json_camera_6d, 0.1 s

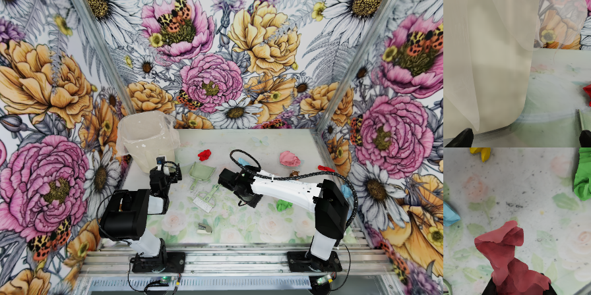R 123 215 807, 23 40 89, 77 48 -42, 33. L -262 94 923, -6 -56 82, 100 -7 2, 94. Camera 880, -1 -64 -77
{"right": {"position": [0.123, 0.215, 0.807], "rotation": [0.595, -0.780, 0.192, 0.769, 0.484, -0.417], "gripper": 0.033}, "left": {"position": [-0.262, 0.094, 0.923], "rotation": [-0.046, -0.824, -0.565, 0.997, -0.071, 0.023], "gripper": 0.094}}

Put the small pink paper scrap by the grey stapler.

{"right": {"position": [0.105, 0.235, 0.795], "rotation": [0.537, -0.818, 0.207, 0.817, 0.444, -0.367], "gripper": 0.000}, "left": {"position": [-0.262, 0.094, 0.923], "rotation": [-0.045, -0.823, -0.566, 0.997, -0.071, 0.023], "gripper": 0.094}}
